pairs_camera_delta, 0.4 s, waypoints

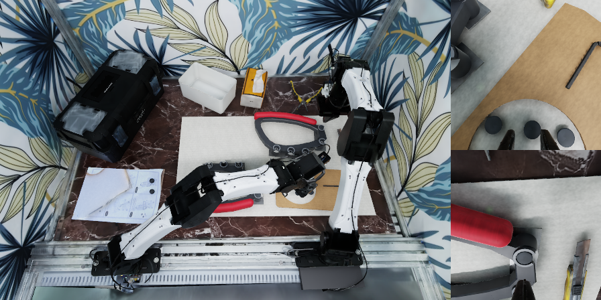R 370 -113 984, 0 51 86, 100 2 -2, 0. L 276 100 909, 53 9 84, 55 72 -42, 24. Camera 887, -1 -49 -87

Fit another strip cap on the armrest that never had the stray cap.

R: position x=+0 y=+0 z=+0 | L: position x=+5 y=+9 z=+10 rotation rx=+0.1 ry=-0.2 rz=+0.0 grip=-1
